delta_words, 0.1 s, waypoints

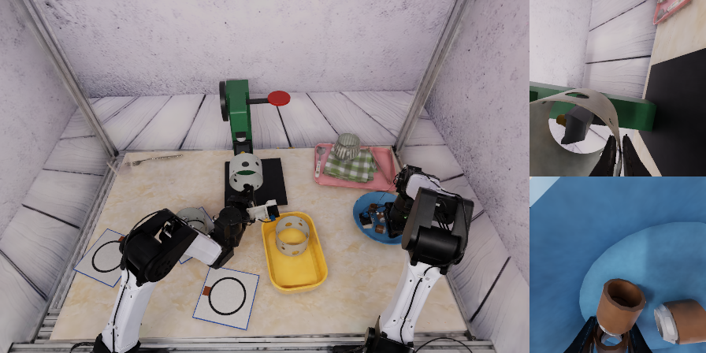R 389 856 499, 2 100 0, 3 0 100, 26. L -60 759 594, 28 1 96, 17 98 -7, 5. Camera 875, -1 76 65, 100 2 0

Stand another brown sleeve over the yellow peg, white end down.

R left 3 up 36 away 2 tipaway 1 close 16 L left 3 up 7 away 16 tipnear 1 close 5
